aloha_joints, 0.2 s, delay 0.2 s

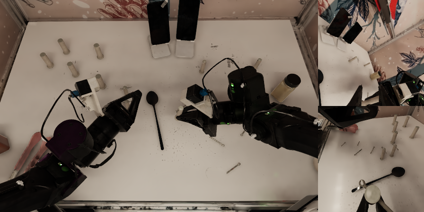R joints 29 86 40 7 -43 -29, 261 -27 136, 15 87 -47, 98 -18 -1, 13. L joints -38 65 12 52 -2 -57, 279 94 209, 81 -59 -3, -30 -45 84, 24. Camera 9 30 700, 44 1 -90, 1 -100 -1
[-0.657, 1.142, 0.215, 0.916, -0.029, -1.003, 0.26, 0.499, 1.502, 0.693, 0.118, -0.757, -0.511, 0.14]

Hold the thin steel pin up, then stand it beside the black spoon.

[-0.334, 0.988, 0.364, 0.339, 0.016, -1.015, 0.27, 0.744, 1.730, 0.702, 0.498, -0.387, -0.146, 0.00]
